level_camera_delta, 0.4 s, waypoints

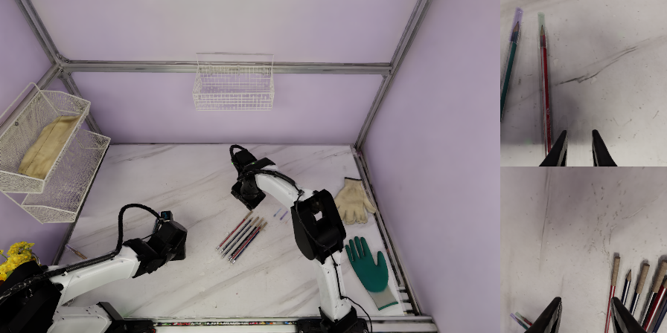R -10 829 516, -19 97 18, 75 26 -61, 46. L -236 863 363, 0 85 52, 100 -5 8, 19. Camera 906, 1 78 63, 100 -1 0

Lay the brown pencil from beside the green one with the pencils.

R494494502502499501500 L473511493499488503502
